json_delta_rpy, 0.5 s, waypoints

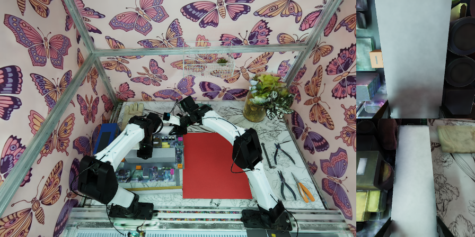R 373 148 141, -1 73 -68, 99 8 7, 48. L 231 259 137, 4 17 -98, 100 8 5, 49. Camera -154 45 885, 63 7 -77, 7 -100 -4

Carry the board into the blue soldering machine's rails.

{"right": {"position": {"x": -12.0, "y": 1.6, "z": -16.0}, "rotation": {"roll": 0.7, "pitch": 6.2, "yaw": 1.9}, "grip": 0.03}, "left": {"position": {"x": -13.2, "y": -2.2, "z": -7.6}, "rotation": {"roll": -1.7, "pitch": 4.2, "yaw": 0.9}, "grip": 0.05}}
